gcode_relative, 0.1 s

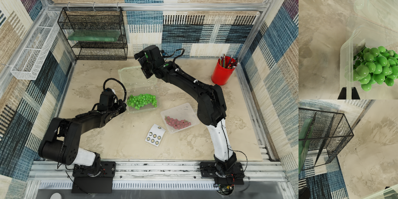R 499 89 222, 70 49 -52, -32 -43 -84, 90. L 327 183 66, 64 -38 -67, 13 -80 58, 7. Camera -186 28 925, 54 2 -84, 1 -100 -1

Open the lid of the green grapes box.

T1 G91 G1 X0.0 Y0.5 Z-0.2
T2 G91 G1 X0.0 Y0.0 Z0.0 A0.0 B0.0 C0.0 S2.2
